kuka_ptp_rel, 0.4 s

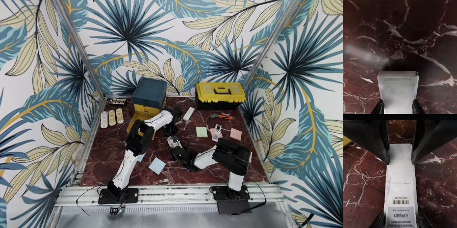R joints 60 108 36 31 30 22, 272 -2 15, 74 31 -60, 39 -92 1, 40. L joints -38 133 109 -66 2 -62, 346 29 30, -6 -2 -100, 40 -92 -1, 32. Camera -113 76 901, 60 -6 -80, -3 -100 5

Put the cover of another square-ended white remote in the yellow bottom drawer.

R: PTP_REL {A1 0.00, A2 0.11, A3 0.07, A4 0.00, A5 -0.01, A6 0.10}
R: GRIP(0.0)
L: PTP_REL {A1 -0.04, A2 -0.19, A3 -0.13, A4 0.07, A5 0.08, A6 -0.07}
L: GRIP(25.4)
